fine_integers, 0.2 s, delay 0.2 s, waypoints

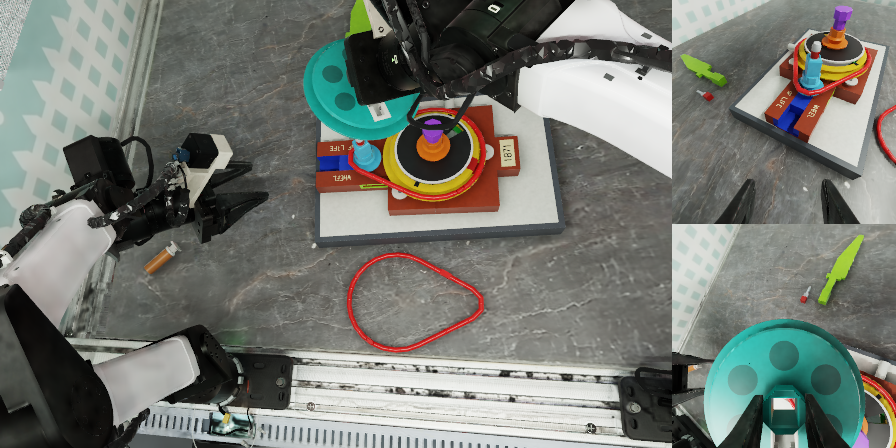R 337 85 231, 41 51 -76, 43 -84 -33, 30. L 256 261 110, 48 -74 -48, -84 -54 -3, 43. Camera -1 3 712, 31 21 -93, 7 -98 -20
33714,8533,23104,-25364,-4643,-7275,2966,25573,26149,11007,20548,-11517,12451,4349

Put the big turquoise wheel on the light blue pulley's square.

31868,10187,19171,-27146,-7737,-7332,0,25588,25937,10990,20391,-11395,12369,4289
